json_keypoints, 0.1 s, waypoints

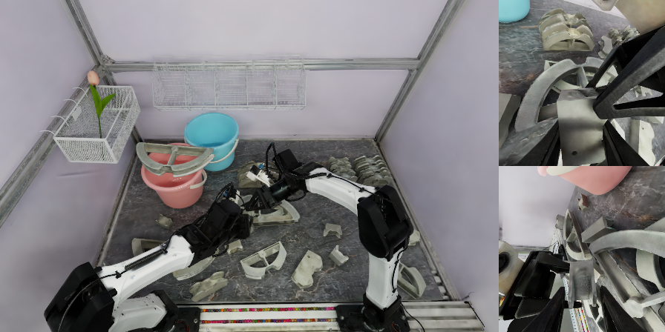R 297 48 144, -25 83 -49, 47 -34 -81, 45. L 264 74 127, 62 -43 -65, -25 -90 35, 48. Camera -122 62 864, 64 -1 -77, -1 -100 0
{"right": {"points": [327.3, -51.8, 203.3, 281.4, 59.1, 170.6, 312.1, 37.0, 117.5]}, "left": {"points": [188.7, 125.6, 205.3, 255.0, 43.4, 138.9, 272.1, 105.1, 114.8]}}

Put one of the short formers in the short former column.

{"right": {"points": [327.9, -52.2, 204.6, 292.7, 50.7, 153.0, 302.3, 43.9, 136.7]}, "left": {"points": [188.4, 125.9, 205.3, 260.3, 63.1, 131.5, 266.6, 86.0, 122.5]}}
